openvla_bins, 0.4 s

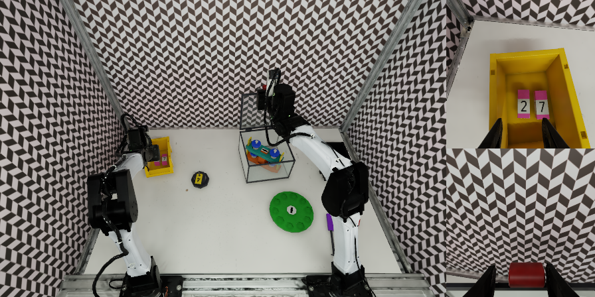R 163 -229 876, -14 -69 71, 99 -12 7, 50. L -316 16 995, -8 -7 99, 99 -11 8, 42. Camera 886, -1 -63 -77

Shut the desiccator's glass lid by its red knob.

128 129 128 128 128 128 138 128 128 128 128 128 128 114
